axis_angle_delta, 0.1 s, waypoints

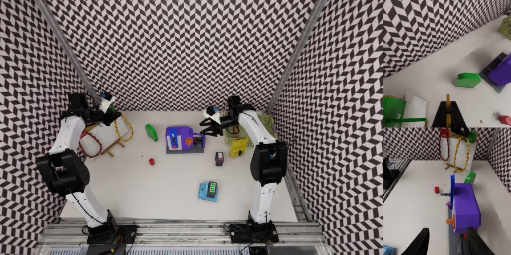R 403 -94 238, 0 92 -40, 100 0 0, 48. L 496 330 246, 65 -53 -55, -61 -79 4, 4. Camera -111 -40 878, 63 0 -78, -1 -100 0

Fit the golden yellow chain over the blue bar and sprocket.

right position: -0.1 0.0 0.1; rotation: -0.66 0.39 -0.64 0.7
left position: -6.0 -6.0 3.0; rotation: -0.31 0.17 -0.94 17.0; gripper: 0.0
